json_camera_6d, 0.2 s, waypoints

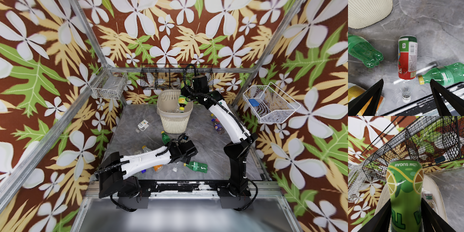R 75 -162 688, -37 -34 87, 84 27 46, 54. L 43 248 685, 15 30 94, 91 33 -25, 95. Camera 797, 0 -63 -78
{"right": {"position": [0.075, -0.162, 0.688], "rotation": [0.396, -0.899, -0.188, 0.842, 0.274, 0.464], "gripper": 0.054}, "left": {"position": [0.043, 0.248, 0.685], "rotation": [0.387, -0.894, 0.226, 0.910, 0.332, -0.248], "gripper": 0.095}}

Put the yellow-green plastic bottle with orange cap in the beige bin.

{"right": {"position": [0.060, -0.161, 0.695], "rotation": [0.268, -0.912, -0.309, 0.916, 0.142, 0.375], "gripper": 0.013}, "left": {"position": [0.043, 0.249, 0.686], "rotation": [0.386, -0.896, 0.219, 0.910, 0.331, -0.248], "gripper": 0.096}}
